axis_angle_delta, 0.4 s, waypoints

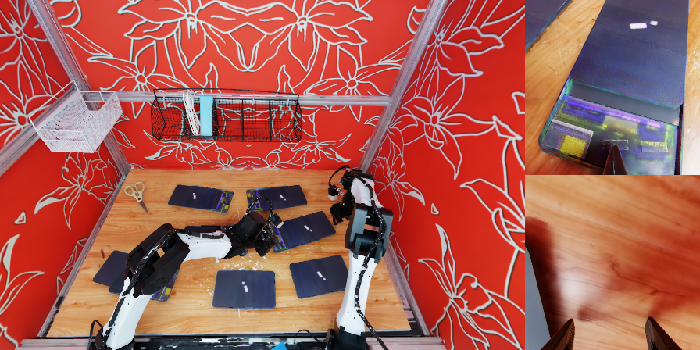R 455 -423 18, 2 0 -100, 36 -93 1, 58. L 364 -131 19, 42 -61 -67, -82 -57 0, 0. Camera -120 -68 860, 70 -2 -71, -1 -100 3

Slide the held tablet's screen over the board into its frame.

right position: -1.5 2.0 0.0; rotation: -0.54 0.83 -0.13 6.3; gripper: 5.7
left position: -1.0 1.2 -2.6; rotation: 0.79 0.61 0.10 5.1
